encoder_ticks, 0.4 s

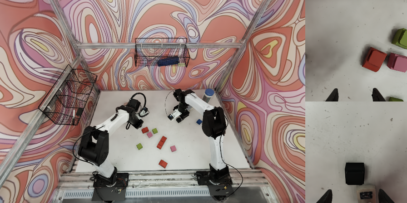R joints 21 127 108 -71 1 -102, 401 -155 62, -1 -1 -100, 84 54 -1, 60. L joints -22 95 69 -47 5 21, 327 156 90, 22 -18 -96, -68 -74 -2, 44. Camera -116 59 876, 64 -1 -77, -2 -100 0
2286,3493,3275,1239,2054,885,60,1802,3134,2831,1511,2104,2281,44

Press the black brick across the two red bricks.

2286,3493,3275,1239,2055,885,62,1802,3129,2812,1523,2116,2282,43
